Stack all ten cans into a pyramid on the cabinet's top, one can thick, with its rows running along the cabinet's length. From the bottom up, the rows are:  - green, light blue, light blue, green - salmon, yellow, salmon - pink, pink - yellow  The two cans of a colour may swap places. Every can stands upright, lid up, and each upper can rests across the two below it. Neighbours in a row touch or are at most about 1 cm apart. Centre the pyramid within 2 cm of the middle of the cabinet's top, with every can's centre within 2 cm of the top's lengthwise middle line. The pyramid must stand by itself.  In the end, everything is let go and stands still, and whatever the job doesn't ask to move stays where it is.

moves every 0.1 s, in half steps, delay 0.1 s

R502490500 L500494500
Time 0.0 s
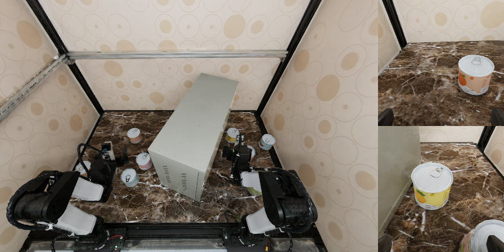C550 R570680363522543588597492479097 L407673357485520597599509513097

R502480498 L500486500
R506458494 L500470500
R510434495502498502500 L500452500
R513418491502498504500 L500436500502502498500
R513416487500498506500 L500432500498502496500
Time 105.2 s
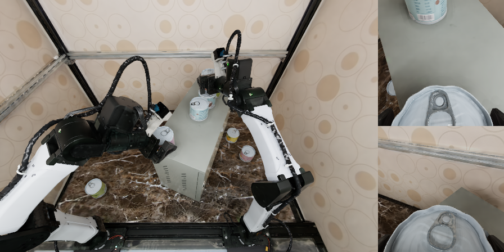C550 R525586386465529589593501537096 L484603324556567549566500425096

R523496441 L416512457502510498500
R521498447494500500500 L410516463506512494500
R518504459492500500500 L424522472506514494500
R518514465490502497500 L441532485506516492500
R518520467488502497500 L452542497509518490500
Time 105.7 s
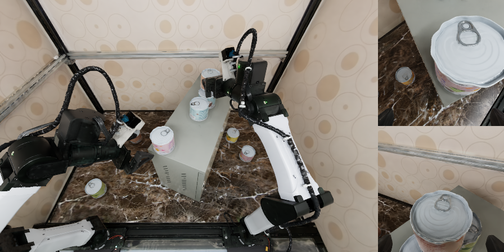C550 R529581375465527590593500536096 L465605317559562551565501424096

R518522465488500497500 L452556501507518490500
R522516463490500497500 L460556506509520486500
R522514461492500498500 L467552508513522485500
R518514461492500500500 L473552512513522483500
R518516463492500500500 L485554523513522483500
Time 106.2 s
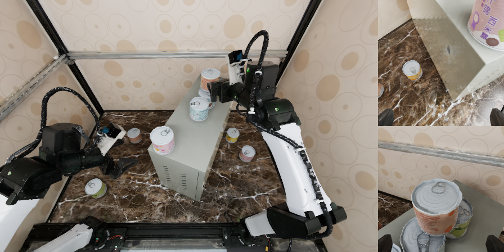C550 R534580367467528590594501534096 L450618320563557554565500424096

R518518465492500500500 L492554532515522481500
R520520467492500498500 L498556540515520481500
R511522479490498497500 L504536528513518483500
R513520477492498498500 L510530535513518483500
R516522473492500500500 L513532545515516483500
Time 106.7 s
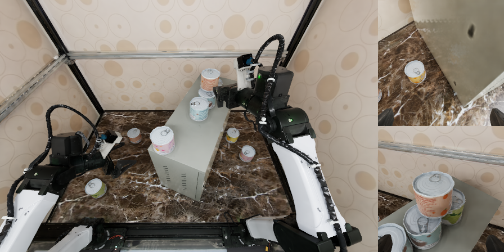C550 R538579361468527591594501533096 L446630327570547554562500421096

R518524469490500499500 L511548551509514482500
R522520463492500500500 L511558555507512482500
R524518461494500500500 L513556559509510482500
R520526471492500498500 L511540547511510483500
R520526469492500498500 L513536549511510483500
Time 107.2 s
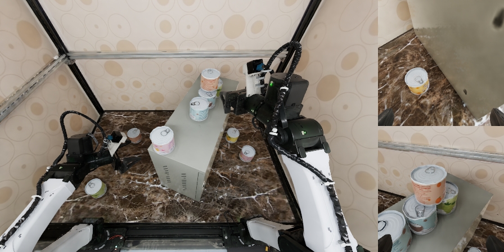C550 R544579353470526592595501531096 L447643338575539553558499419096

R524526467492502498500 L511538555511508481500
R519530475490502499500 L512536543507508484500
R522526469492502500500 L510544543505508484500
R524528467492502500500 L509542547509508482500
R530532462492504500500 L511556553509508480500
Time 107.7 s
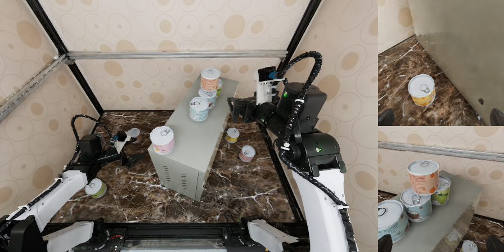C550 R549580345474525593596500527096 L449651348579530554556500417096

R532530458492504500500 L509564553507508480500
R531530456494504500500 L509556551511508481500
R530532458492506500500 L509548551513508481500
R526536459492506502500 L509548547515506481500
R524534465492506502500 L508544541513506483500
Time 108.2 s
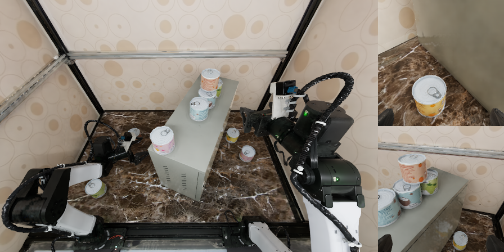C550 R558580334481521596598499520096 L450666359582521553554497416096

R517534479490502501500 L506528528511506485500
R515532483490502501500 L507518522511506487500
R513530483490502501500 L507510522511506489500
R513536487488502503500 L507516522509506490500
R509532488490502503500 L505518518504504492500
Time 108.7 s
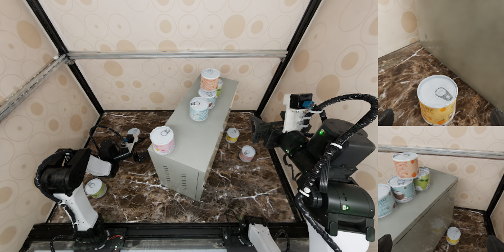C550 R563581326487519597599499514096 L451673364584512553554499416096

R506530492490500503500 L505516512502504492500
R504528494490500503500 L503514510498504494500
R506528496490500501500 L504516508498504494500
R504528496490500501500 L504520508496504494500
R506528496490500503500 L506526506494504496500
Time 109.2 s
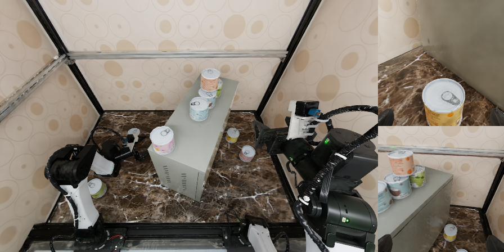C550 R565582323490518598599499510096 L451673366584507554554502416096

R504526498490500503500 L504524504492504496500
R502524504490498503500 L504518502492504496500
R498524508490496503500 L502516502492504498500
R497524510488496503500 L504518500492504498500
R497524510490498503500 L504520500492504498500
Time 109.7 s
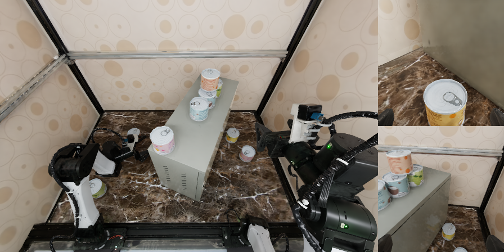C550 R565583322491518598600499509096 L451674367584506553553502416096

R499522510490498503500 L504522500490504497500
R499520510490498503500 L502520498492504500500
R502514508492498502500 L502512498494502500500
R500510508494498502500 L502506498
R500502504 L500506500
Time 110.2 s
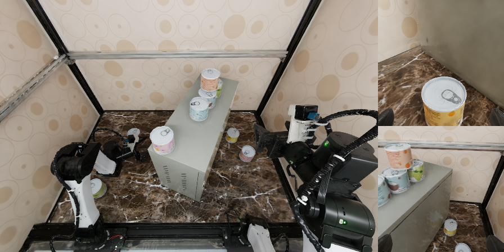C550 R565586323490522597599501511096 L451676367585506552552500415096

R500496500 L500506500
R498492496 L500504500
R498492496
R498492496
R500492496
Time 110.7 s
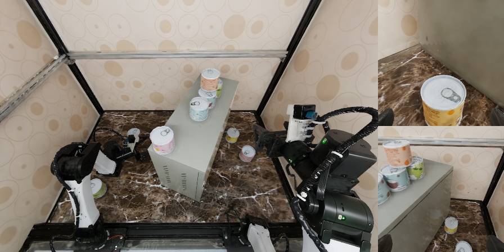C550 R565586323489523597599501511096 L451676367585507552552498415096

R500492496
R500494498
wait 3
L512508507
L523516513
L541528524
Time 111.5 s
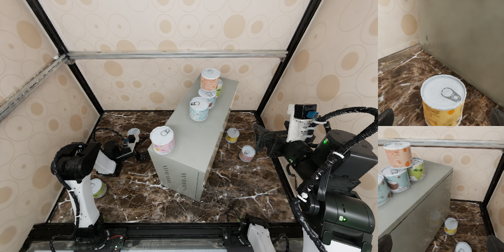C550 R565586323490523597599501511096 L452678368585508552552497415096

L558534531
L564534536
L562534540506496498500
L552530539506494498500
L542526536506494498500
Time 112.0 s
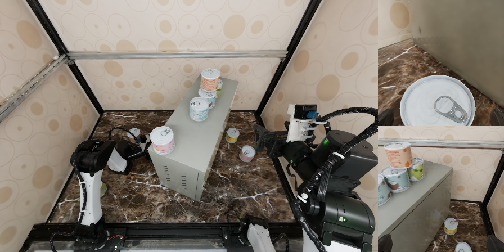C550 R565586323490522597599501511096 L465687373587509549550496413096

L528514528506494498491
L521504521508494498491
L511498513508494498495
L508494508506496500500
L504492504506496500500
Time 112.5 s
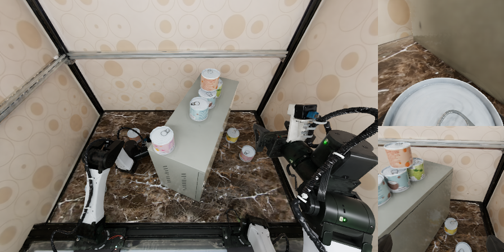C550 R565586323490522597599501511096 L469691376586509551551496414088

L504492504506498498500
L504492504506498498470
L504492502506498498470
L504492502506498500485
L502494500504500500486
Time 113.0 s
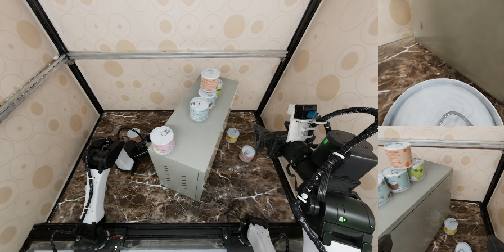C550 R565586323490522597599501511096 L469691377585509552552497415074

L502494500504500500486
L502476502
L502456502
L502432504
L502408504
L502412504506500498490
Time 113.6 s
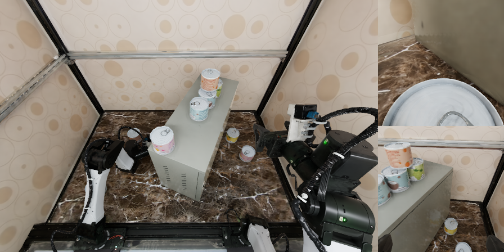C550 R565586323490522597599501511096 L469688377585511552553494415074

L500428502510500499490
L500456498506500498490
L498470496
L498468496
L498464498506502498490
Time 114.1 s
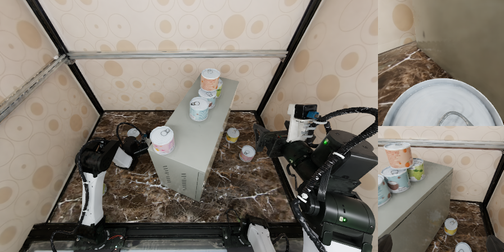C550 R565585323490522597599501511096 L469684378585510552553495415074

L500452500508502498490
L500442504508500498490
L500430504506500498490
L500426506
L502408508
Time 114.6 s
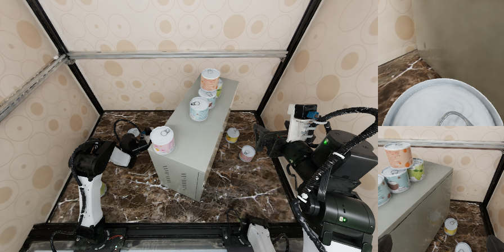C550 R565585323490522597599501511096 L469673378585508553553498415074

L501392512
L503370518500496500490
L505354522
L505350520498494500490
L505356518496494502490
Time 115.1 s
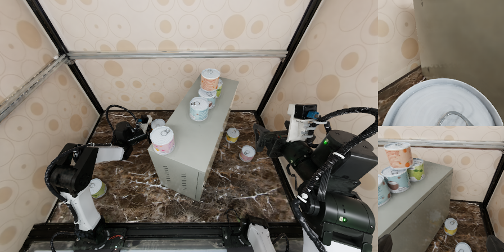C550 R565585323490522597599501511096 L470647380584506554554500416074

L505364516492492502490
L505368514490492501490
L507366510490490501490
L510362507492490502490
L516358499494490500490
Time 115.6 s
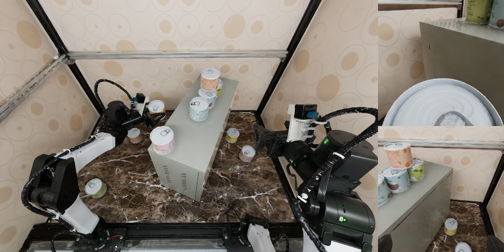C550 R565585323490522597599501511096 L472619383582506557557500418074

L523356491494490500490
L535360482494490500490
L545364477494490500490
L560374469496488500490
L570386468496488498490
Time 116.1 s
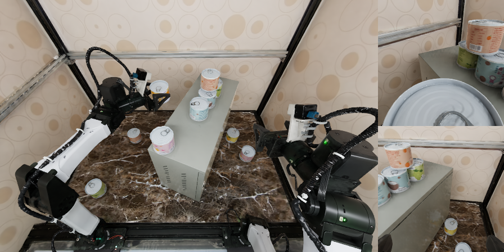C550 R565585323490522597599501511096 L481590378580505559560501420074

L584412471494488500490
L595438479490486499490
L594484497486486503490
L588520509484484505490
L577536516486484507490
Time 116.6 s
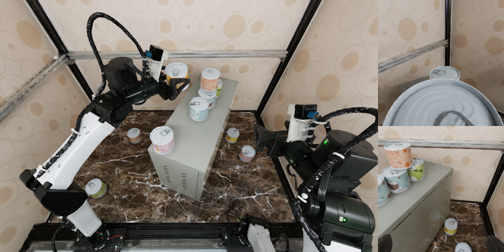C550 R565585323490522597599501511096 L502571366580503559559500420074

L553530523490484505490
L545516519496486502490
L537504516500488500490
L539496512504490498490
L539496512504492496490
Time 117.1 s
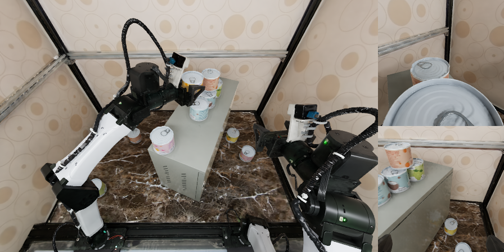C550 R565585323490522597599501511096 L512577366577511563564499423074

L533500512504494496490
L529500516502494496490
L525498517504494496490
L523494517504494496490
L523494513504496496490
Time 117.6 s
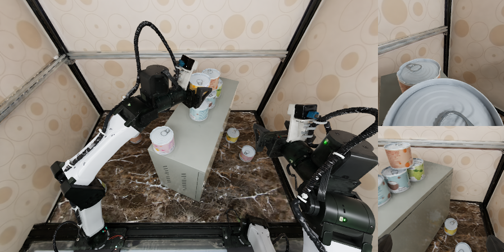C550 R565585323490522597599501511096 L517579365576512564565499424074

L525492513504496494490
L523494513504496494490
L517494513504498494490
L513492515504498494490
L509488515504498494490
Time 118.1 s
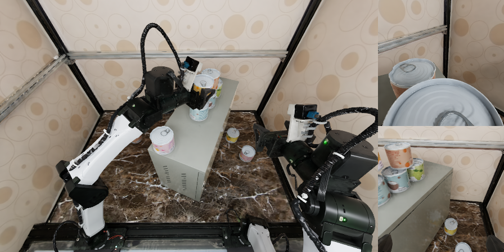C550 R565586323490522597599501511096 L519580365575512565565500424074

L509490515504498494490
L509490515504498494490
L507492514504498494490
L505490510504498494490
L502486506504498494490
